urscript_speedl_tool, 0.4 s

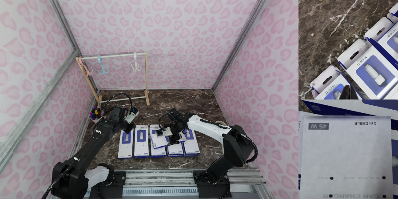R 115 790 331, -42 90 -11, -25 0 97, 89. L -111 720 391, 39 80 45, 76 0 -65, 0. Camera 876, 0 77 64, 100 0 0

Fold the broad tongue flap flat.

speedl(in_tool([-0.003, 0.001, 0.002, 0.00, 0.00, 0.01]), a=5) # right
rq_move(0) # right
speedl(in_tool([0.000, 0.000, 0.000, 0.00, 0.00, 0.00]), a=5) # left
rq_move(151) # left
